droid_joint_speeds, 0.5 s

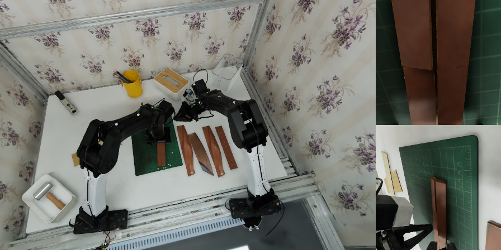R joints 19 129 92 -30 -49 31, 415 -19 69, -1 79 -61, -2 -61 -79, 6. L joints -36 124 89 -56 0 -36, 321 67 17, -1 0 -100, 0 -100 0, 57. Camera -96 -36 877, 50 -3 -86, -9 -100 -1

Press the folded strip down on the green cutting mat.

[0.10, 0.07, 0.07, 0.11, 0.04, 0.14, 0.93, 0.17, -0.54, -0.24, -0.02, -0.19, 0.05, 0.35]
